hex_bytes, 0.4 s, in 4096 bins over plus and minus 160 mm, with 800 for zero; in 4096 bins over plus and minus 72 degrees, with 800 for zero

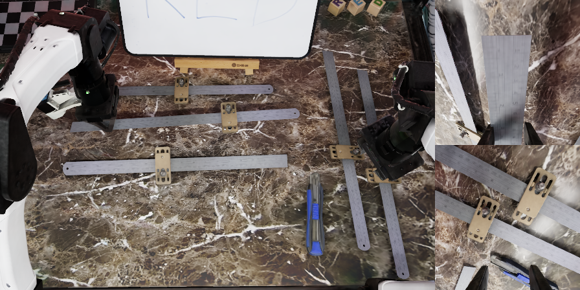R 310 733 272, 0 100 9, 48 8 -88, 37. L -211 774 365, 7 98 -20, -3 20 98, 27. Camera 839, 2 93 38, 100 -2 0

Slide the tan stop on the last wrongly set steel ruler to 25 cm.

6777ED7337D37C96D29CF88155983B7F680B80FFFF
